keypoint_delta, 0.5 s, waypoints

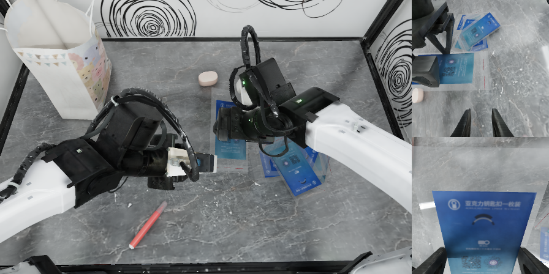R 72 577 324, -37 86 34, 93 36 11, 79. L -19 552 231, 68 69 25, -4 37 -93, 25. Camera 721, 1 88 47, 100 -1 0

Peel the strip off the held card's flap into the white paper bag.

R499498500509500503481492502 L500500500500499504500502495
